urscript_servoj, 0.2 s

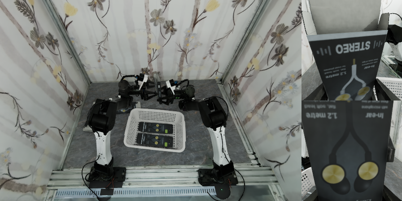R joints 20 134 82 82 -77 36, 409 24 206, -16 98 10, 98 17 -10, 71. L joints -12 119 73 71 76 -27, 412 37 260, -2 -100 8, -100 2 3, 71. Camera -155 44 883, 61 3 -79, 2 -100 -2
servoj([0.3490, 2.3302, 1.4282, 1.4295, -1.3526, 0.6197]) # right
rq_move(64) # right
servoj([-0.2177, 2.0693, 1.2803, 1.2310, 1.3212, -0.4639]) # left
rq_move(63) # left

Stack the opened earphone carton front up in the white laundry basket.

servoj([0.3502, 2.3277, 1.4308, 1.4124, -1.3554, 0.5817]) # right
rq_move(89) # right
servoj([-0.2168, 2.0699, 1.2814, 1.2293, 1.3205, -0.4627]) # left
rq_move(1) # left
